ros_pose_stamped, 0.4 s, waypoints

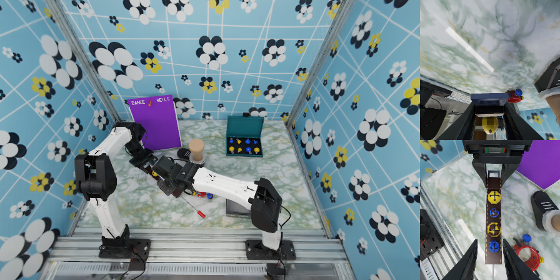R 225 135 179, 34 47 -81, 80 -60 -2, 40. L 322 246 115, -23 -28 -93, 79 -62 -2, 40. Camera -110 -53 880, 63 1 -78, 1 -100 0
right_pose: {position: {x: 0.2250, y: 0.1352, z: 0.1789}, orientation: {x: -0.854, y: -0.422, z: -0.269, w: 0.143}}
right_gripper: {position: 0.0402}
left_pose: {position: {x: 0.3216, y: 0.2464, z: 0.1149}, orientation: {x: 0.882, y: 0.432, z: -0.169, w: 0.074}}
left_gripper: {position: 0.0400}

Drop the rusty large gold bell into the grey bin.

right_pose: {position: {x: 0.2411, y: 0.1470, z: 0.1673}, orientation: {x: -0.850, y: -0.409, z: -0.288, w: 0.162}}
right_gripper: {position: 0.0413}
left_pose: {position: {x: 0.3216, y: 0.2461, z: 0.1149}, orientation: {x: 0.883, y: 0.432, z: -0.169, w: 0.074}}
left_gripper: {position: 0.0000}
